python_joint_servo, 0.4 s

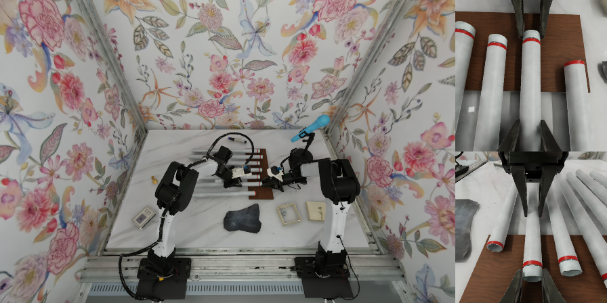R joints 4 125 67 -23 -68 -79, 365 -120 27, -1 94 -35, 100 1 -1, 20. L joints -29 122 82 -28 35 54, 365 -2 27, -1 -63 -77, -100 -1 2, 21. Camera -133 63 887, 63 0 -77, -1 -100 0
right.servo_j([0.069, 2.179, 1.176, -0.398, -1.195, -1.381])
right.gripper.move(0.020)
left.servo_j([-0.498, 2.138, 1.433, -0.494, 0.609, 0.937])
left.gripper.move(0.021)

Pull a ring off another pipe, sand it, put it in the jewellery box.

right.servo_j([0.004, 2.192, 1.228, -0.599, -1.196, -1.556])
right.gripper.move(0.000)
left.servo_j([-0.495, 2.136, 1.429, -0.498, 0.613, 0.950])
left.gripper.move(0.000)
